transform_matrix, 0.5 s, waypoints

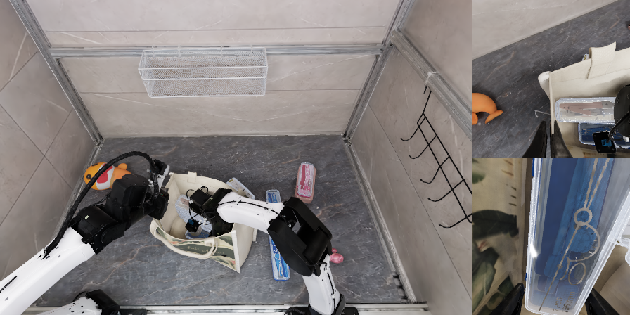R 210 -11 40, -8 3 -100, 95 -30 -8, 62. L 294 153 235, 76 -24 -61, -40 -91 -13, 3. Camera -130 -61 886, 65 0 -76, 0 -100 -1
right matrix: 0.306 0.949 -0.077 0.210 0.952 -0.305 0.027 -0.011 0.002 -0.082 -0.997 0.040; gripper: 0.062
left matrix: 0.518 -0.395 0.759 0.294 -0.341 -0.909 -0.241 0.153 0.785 -0.134 -0.605 0.235; gripper: 0.003

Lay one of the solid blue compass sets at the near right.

right matrix: 0.304 0.953 -0.016 0.211 0.953 -0.304 -0.004 -0.012 -0.009 -0.014 -1.000 0.040; gripper: 0.042
left matrix: 0.520 -0.381 0.764 0.294 -0.335 -0.914 -0.229 0.153 0.786 -0.137 -0.603 0.235; gripper: 0.000
